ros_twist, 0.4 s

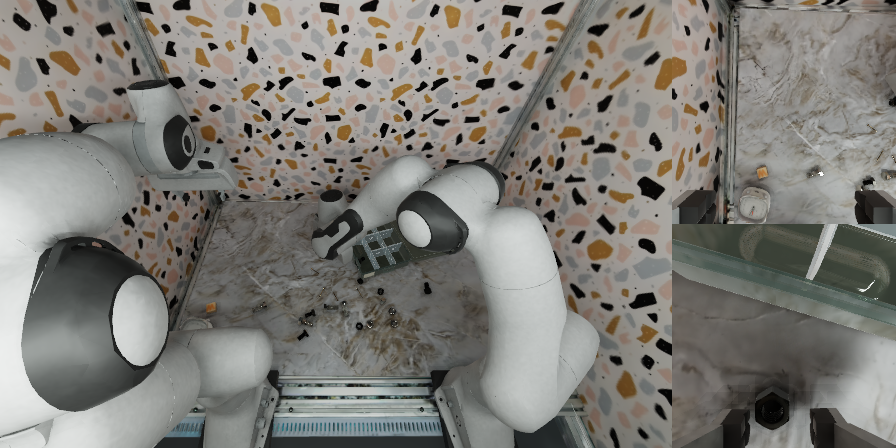R 469 72 26, -2 0 -100, -81 -58 2, 35. L 389 406 382, 0 0 -100, 3 -100 0, 78. Camera -131 68 894, 65 -1 -76, 0 -100 1

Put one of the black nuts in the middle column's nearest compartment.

right_twist: {linear: {x: -0.010, y: -0.009, z: 0.000}, angular: {x: 0.00, y: 0.00, z: 0.00}}
right_gripper: {position: 0.035}
left_twist: {linear: {x: 0.000, y: 0.000, z: 0.000}, angular: {x: 0.00, y: 0.00, z: 0.00}}
left_gripper: {position: 0.078}
